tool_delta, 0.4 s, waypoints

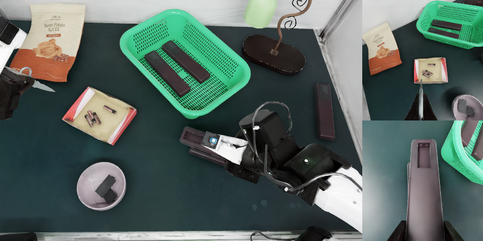R 157 612 241, -25 85 46, 34 -37 86, 47. L -265 424 298, 28 69 66, 87 10 -48, 4. Camera 728, 4 88 47, 100 -5 0

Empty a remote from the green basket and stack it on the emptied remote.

R478502510526531514453 L500500500500500500496
